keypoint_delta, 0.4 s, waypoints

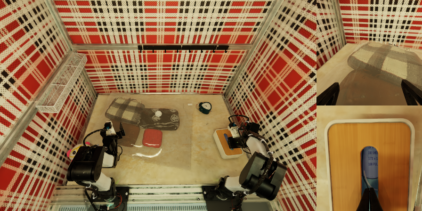R 471 842 378, -4 93 36, 99 0 11, 0. L -283 787 468, -18 11 98, 98 -6 19, 92. Camera 912, 1 78 63, 100 -1 0

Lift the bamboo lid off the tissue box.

R500506504503498505503497505
